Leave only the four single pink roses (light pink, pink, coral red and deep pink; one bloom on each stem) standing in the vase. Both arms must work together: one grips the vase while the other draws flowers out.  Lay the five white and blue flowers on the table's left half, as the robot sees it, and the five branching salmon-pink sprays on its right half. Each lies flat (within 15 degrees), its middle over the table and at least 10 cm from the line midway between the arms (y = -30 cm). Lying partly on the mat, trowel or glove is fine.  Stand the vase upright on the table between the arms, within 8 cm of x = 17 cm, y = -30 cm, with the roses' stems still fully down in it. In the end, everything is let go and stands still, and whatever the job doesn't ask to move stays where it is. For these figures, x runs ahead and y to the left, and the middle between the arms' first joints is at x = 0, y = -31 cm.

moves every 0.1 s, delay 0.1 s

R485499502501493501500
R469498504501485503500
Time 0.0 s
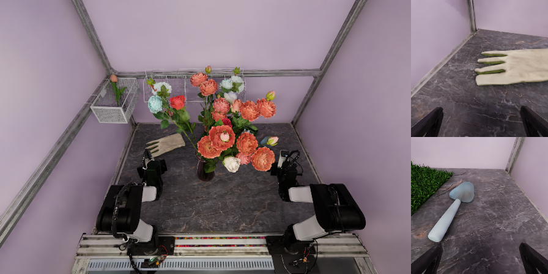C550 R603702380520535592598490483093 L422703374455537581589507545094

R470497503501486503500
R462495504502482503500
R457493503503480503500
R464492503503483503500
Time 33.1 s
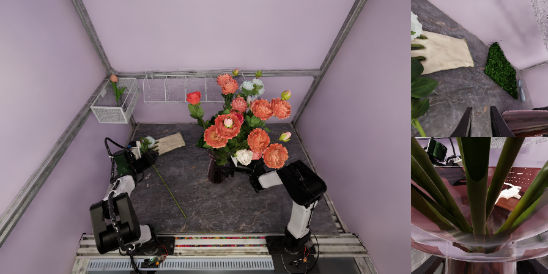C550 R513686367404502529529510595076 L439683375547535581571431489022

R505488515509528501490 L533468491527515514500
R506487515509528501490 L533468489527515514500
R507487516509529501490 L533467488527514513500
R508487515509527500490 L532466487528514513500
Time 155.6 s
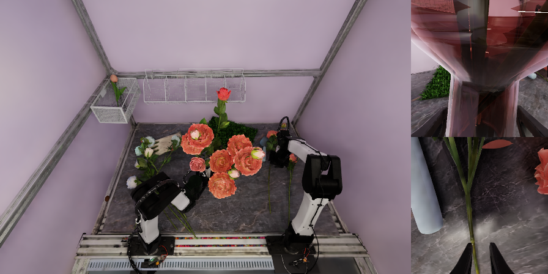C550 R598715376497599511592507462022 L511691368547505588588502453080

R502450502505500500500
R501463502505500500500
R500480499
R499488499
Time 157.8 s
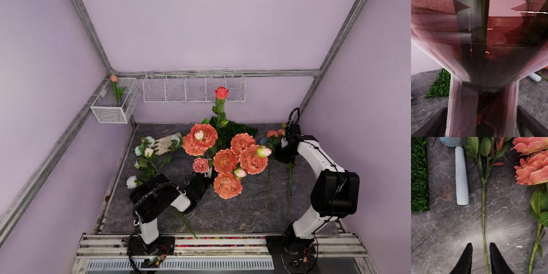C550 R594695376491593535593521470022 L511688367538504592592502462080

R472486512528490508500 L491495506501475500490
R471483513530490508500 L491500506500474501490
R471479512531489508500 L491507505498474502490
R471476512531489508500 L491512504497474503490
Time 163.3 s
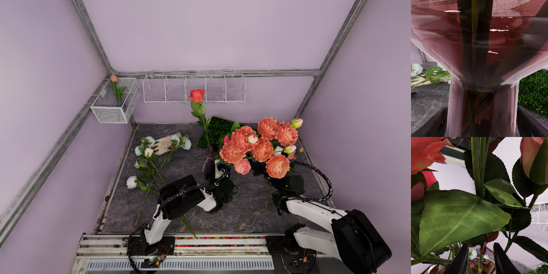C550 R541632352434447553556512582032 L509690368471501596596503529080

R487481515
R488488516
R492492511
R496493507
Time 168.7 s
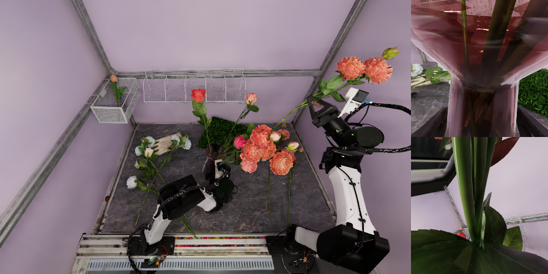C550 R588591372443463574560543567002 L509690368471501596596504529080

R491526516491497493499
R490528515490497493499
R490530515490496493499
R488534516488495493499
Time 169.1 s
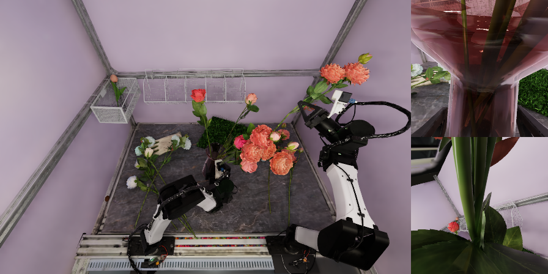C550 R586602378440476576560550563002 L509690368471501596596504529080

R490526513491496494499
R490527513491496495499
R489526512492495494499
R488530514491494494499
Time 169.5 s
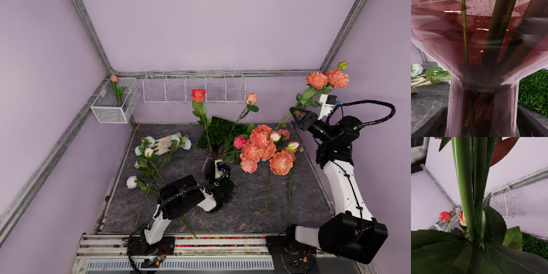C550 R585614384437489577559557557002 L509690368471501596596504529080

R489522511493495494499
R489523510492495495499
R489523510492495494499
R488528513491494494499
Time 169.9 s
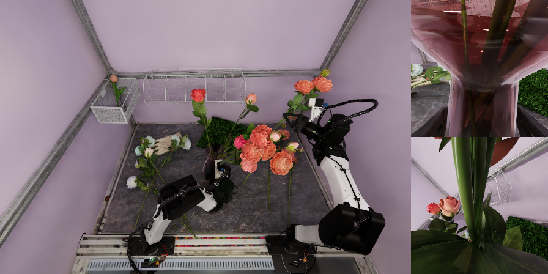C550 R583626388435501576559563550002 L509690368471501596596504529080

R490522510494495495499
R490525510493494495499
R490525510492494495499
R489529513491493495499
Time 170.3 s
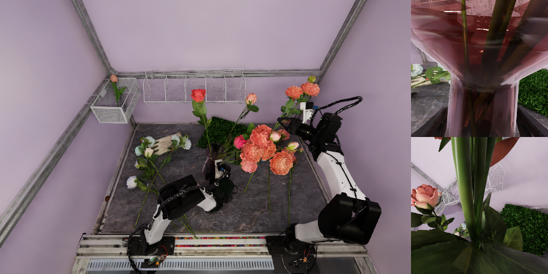C550 R582637393433512573560567544002 L509690368471501596596504529080

R489522509493494496499
R490524509492494496499
R490524509492494496499
R490528513491494495499
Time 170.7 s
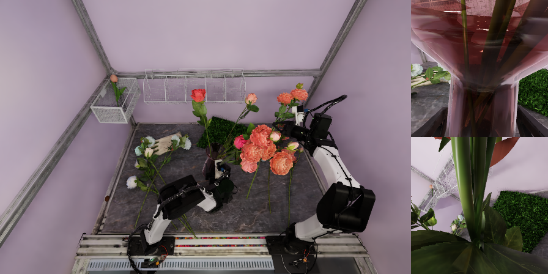C550 R580648396430523568559572537002 L509690368471501596596504529080

R491523510493495496499
R491525509492495496499
R491526510491495496499
R490530513490494495499
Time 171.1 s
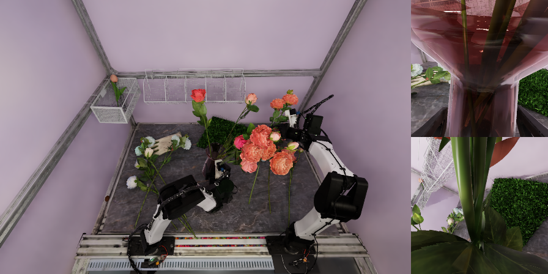C550 R579659399429533562560575529002 L509690368471501596596504529080

R491523510493495496499
R492527508491495496499
R492528508491494496499
R491532512489494495499
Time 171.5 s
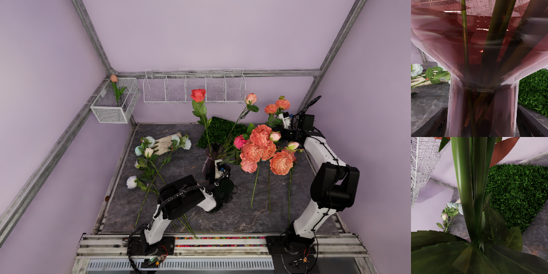C550 R578671403428543555561576520002 L509690368471501596596504529080

R491526508492494496499
R490529505490494496499
R491530504490494496499
R491534508489494496499
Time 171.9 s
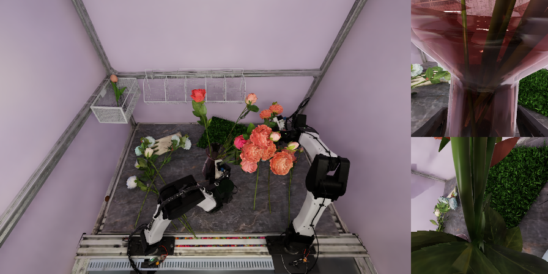C550 R577682405428552546564576512002 L509690368471501596596504529080

R491528505491495497499
R490530503490495496499
R490531502490494496499
R490534505489494496499
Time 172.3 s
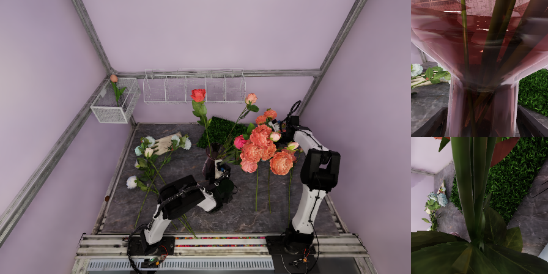C550 R576693407429560537566575504002 L509690368471501596596504529080

R490540503488494496499
R490542500487494496499
R491536499490494496499
R491529499493495497499
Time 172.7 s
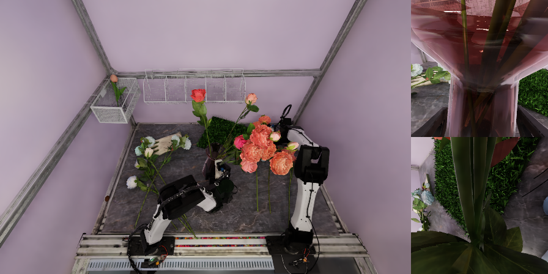C550 R575708409431568526569572496002 L509690368471501596596504529080

R492515498497496499499
R493505499500496500499
R493498500501496500499
R493498500501497500499
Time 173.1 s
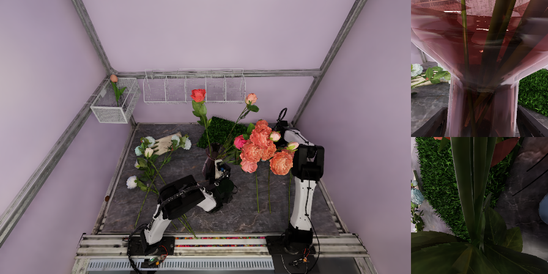C550 R575712408432570523570571494002 L509690368471501596596504529080

R493498500501497501522
R493498500501497501522
R494498500501497501515
R495498500
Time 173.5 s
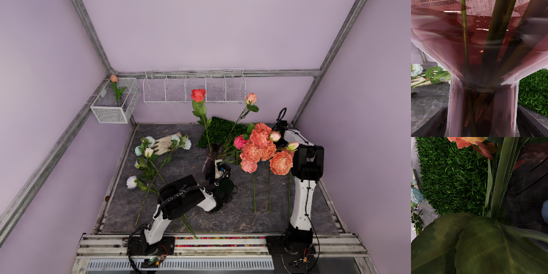C550 R574712408432570523571570496022 L509690368471501596596504529080

R497500499
R498501499
R506494497
R513486495
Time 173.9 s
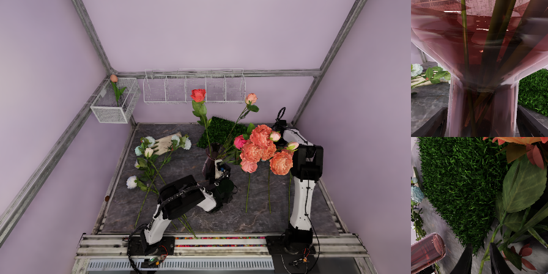C550 R573712408431570521571571497022 L509690368471501596596504529080

R524475493
R532467491
R528472492
R517480493
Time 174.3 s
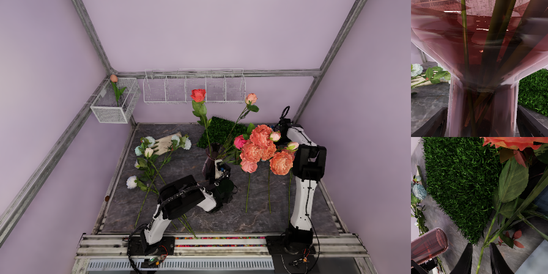C550 R581706407431569522570571497022 L509690368471501596596504529080

R505489493
R499490495
R499489497
R499489499
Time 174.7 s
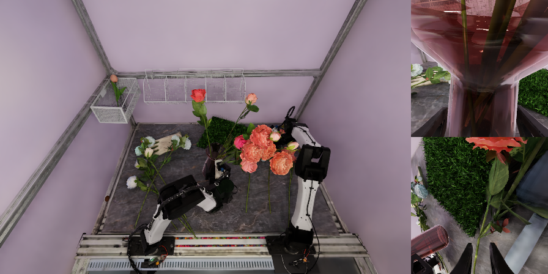C550 R583705406431569521570571496022 L509690368471501596596504529080

R499489500
R499490500
R500490500
R500491500
R500495500
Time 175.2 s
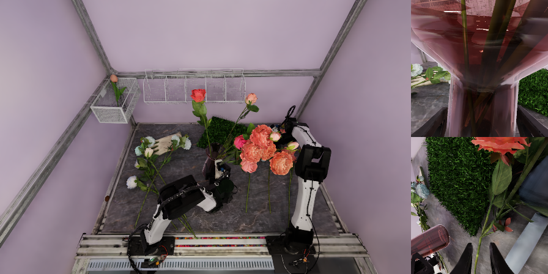C550 R582703406431569522570571498022 L509690368471501596596504529080

hold
R500504499
R500504499
R500503500
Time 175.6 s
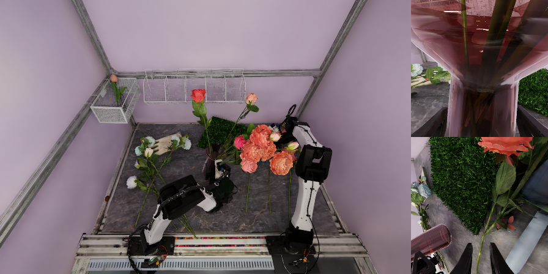C550 R582702406431569522570571498022 L509690368471501596596504529080

R500503500
R500503500
R500503500
R500503500
R500503500
R500503500
R499497499505499500500 L500500500500500500514
R498491498510497501500 L500500500500500500512
R493488498516495501500 L500500500500500500510
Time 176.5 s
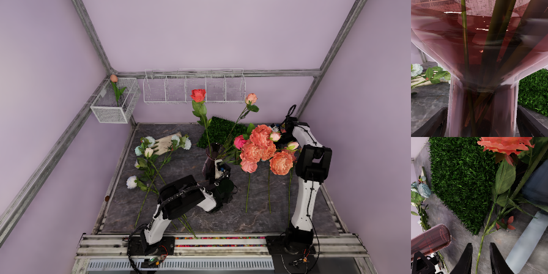C550 R582704404430569521570572497022 L510688368471500596596500529091

R489479502523494501500 L499505499498500504500
R485476504527493502500 L500510501496501507500
R483476505528493502500 L498510503496501507500
R483478504529493502500 L497510504496501507500
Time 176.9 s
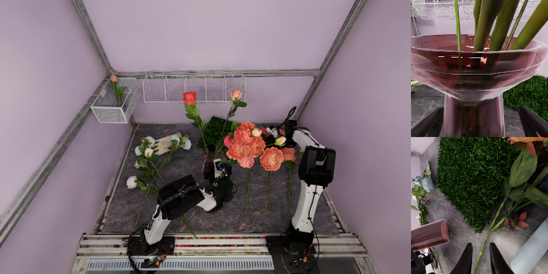C550 R577700401428563528568572513022 L509687368470499595595497530091

R483479502528494502500 L497510505497501507500
R482477499529494502500 L497510504497501506500
R481474499530494502500 L497510504497501506500
R481472497530494502500 L498510502497501506500
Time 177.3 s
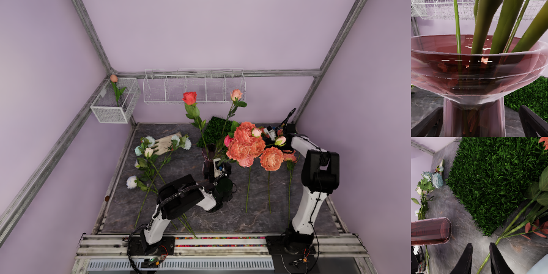C550 R571698397424555535565570531022 L509687369470499595595497530091

R481471496530494502500 L498510502496501507500
R481471493529494502500 L498510502496501507460
R481470491529494503500 L498510502497501507460
R481469490528495503500 L501510501497502506460
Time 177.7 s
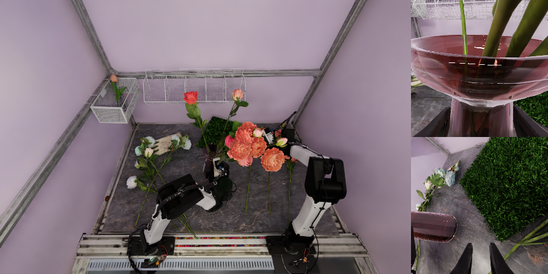C550 R564693392420545541561562550022 L508687370470499595595497530074

R481467490528495503500 L500510500497501506460
R481465491528495503500 L500510500497501506460
R481464492529495503500 L500510500497501505490
R481464492528495503500 L501503500497504505490
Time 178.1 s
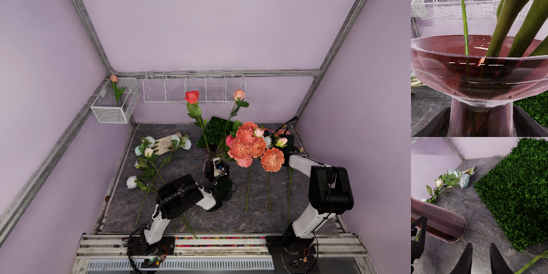C550 R558687386417534544555552565022 L508687370470499596595497530074

R481464491528495503500 L503496500497506505490
R482464491528495503500 L505496500498511505490
R482464491528495503500 L507497499498515504490
R482464490528495503500 L507498499499519503490
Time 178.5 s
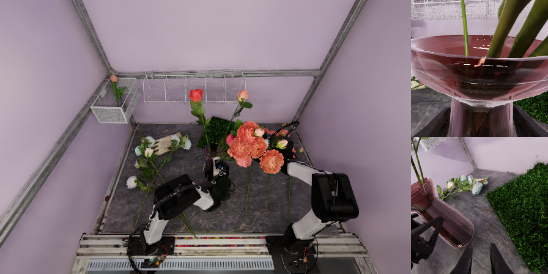C550 R551681381413522544549538578022 L509687370480501598598501520074

R482463489528496503500 L509498498500521502490
R483464487527496503500 L508498498500520501490
R484464487527496503500 L507498498500518501490
R485465485527496504500 L505498498500513501490
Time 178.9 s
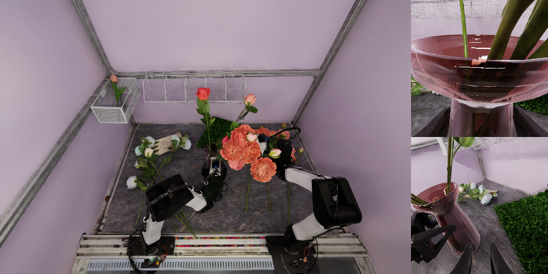C550 R544674376409511541542521588022 L509686370499502600600502501074

R485466484527496504500 L503498498500509501490
R485467481527496504500 L501500498500505500490
R485466480527496504500 L500502498
R487467477527497505500 L500507498
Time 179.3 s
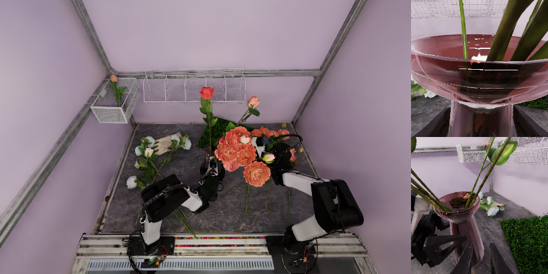C550 R538667370406501535535505594022 L509686370506502600600502494074

R488468476528497505500 L500511498500500501490
R489470475528497505500 L500511498
R489469474528498506500 L501510498
R490470473527498506500 L501510499
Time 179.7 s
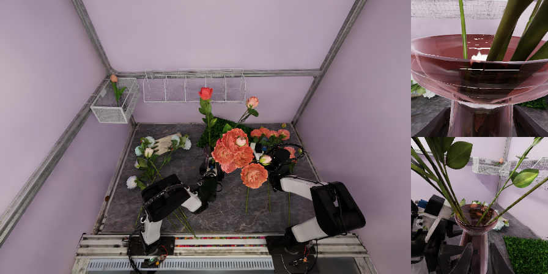C550 R532662361404491527528486595022 L509687370506501600600500494074

R492472475525499506500 L501510499
R495475480522500506500 L501510499
R496478485518501506500 L501510499
R496482489514502505500 L501510500499499503490
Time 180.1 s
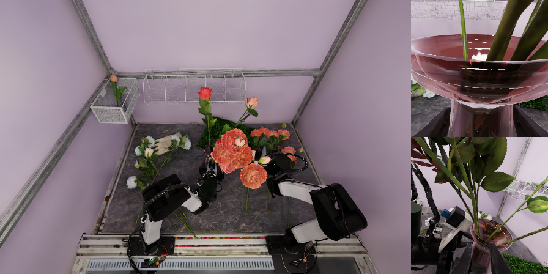C550 R528657353403484519523470593022 L509687370506500600600499494074

R497484492512503505500 L500509500498499503490
R498485494510504505500 L500509500498499504490
R499486496509504505500 L501508500498499504490
R500487497509504505500 L501508500498499503490
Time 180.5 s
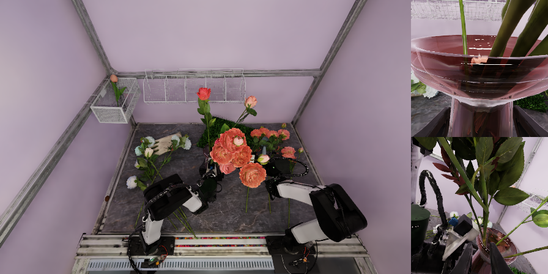C550 R526654350403481514521464591022 L508687370505499600600498495074

R500487497508505505500 L501507500498500503490
R500489498507505505500 L501507499498500504490
R502490501506505504500 L501507499498500504490
R504491503505505504500 L501507499498500504490
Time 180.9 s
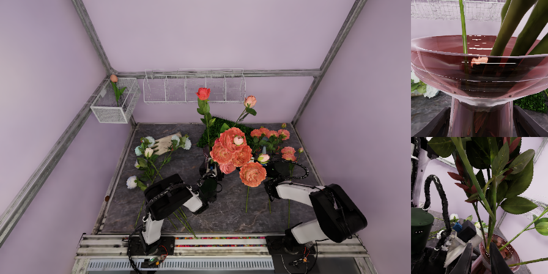C550 R524653348403479512520460589022 L508687370505499600600498495074

R505491505504506504500 L501507500498500504490
R504492505503506504500 L501507500498500504490
R504492505503506503500 L501507500498501504490
R504494504502504503500 L501507499498501504490
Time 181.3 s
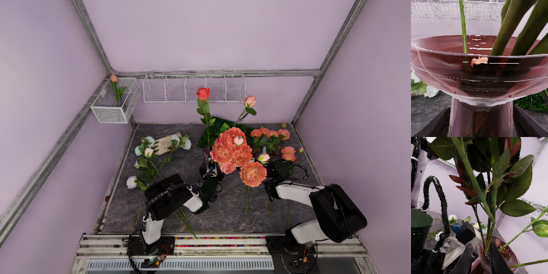C550 R525652348404478514523458588022 L508687370504499600600498496074

R503495502502503502500 L501507499498501504490
R502498501 L501507499498501504490
L501507499498501504490
L501507499498501503490
